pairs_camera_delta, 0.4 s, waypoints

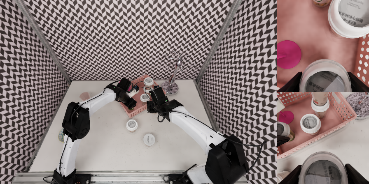R 104 81 750, -6 3 100, 100 -8 6, 72. L -53 74 880, 34 33 88, 68 56 -47, 72. Camera 793, -1 -64 -77

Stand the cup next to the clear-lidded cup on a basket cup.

R: position x=-23 y=-44 z=+21 rotation rx=-1.9 ry=-7.5 rz=-10.5 grip=-3 | L: position x=-1 y=+6 z=+0 rotation rx=+0.4 ry=+0.2 rz=-0.1 grip=-3
